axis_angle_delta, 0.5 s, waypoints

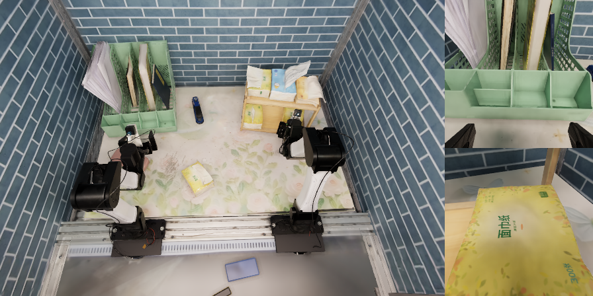R 453 -358 45, 85 -29 -45, -32 -95 1, 70. L 368 324 118, 97 10 -21, 11 -99 2, 93. Camera -197 8 966, 50 -3 -86, -4 -100 2

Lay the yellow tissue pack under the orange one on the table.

right position: -0.8 0.4 2.1; rotation: -0.33 -0.94 -0.05 6.6; gripper: 6.3
left position: 0.0 0.0 0.0
